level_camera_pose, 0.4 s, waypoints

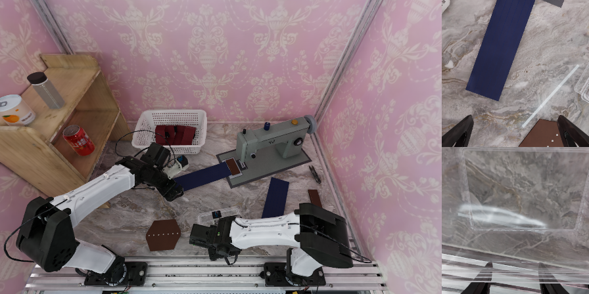R 5 821 200, -3 99 13, 98 0 22, 53. L -185 735 409, 31 91 26, 66 -1 -75, 94. Camera 867, 0 77 63, 100 0 0
R501705300497599513598500522053 L454684352531591526566499425094

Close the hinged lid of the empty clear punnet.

R502701299497599513598500521093 L454684352531591526566499425095
